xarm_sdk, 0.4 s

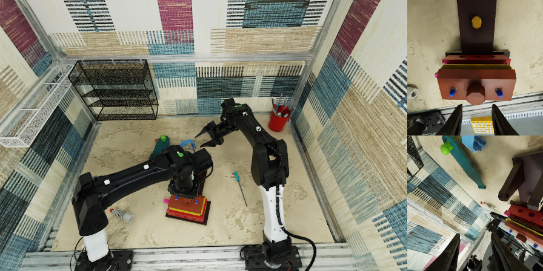R 415 -54 189, -11 85 -52, -64 -46 -61, 43. L 189 4 152, 0 1 -100, -24 -97 -1, 38. Camera -122 -65 881, 63 0 -77, -3 -100 -2
right.set_servo_cartesian([415.1, -53.7, 189.3, -130.4, 36.4, -19.7])
right.set_gripper_position(394)
left.set_servo_cartesian([188.9, 3.7, 152.4, -179.4, 0.0, -14.2])
left.set_gripper_position(344)

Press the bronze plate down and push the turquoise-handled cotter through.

right.set_servo_cartesian([393.9, -81.3, 170.7, -133.7, 12.0, -16.6])
right.set_gripper_position(311)
left.set_servo_cartesian([188.5, 4.8, 155.8, -179.2, 0.3, -14.2])
left.set_gripper_position(335)
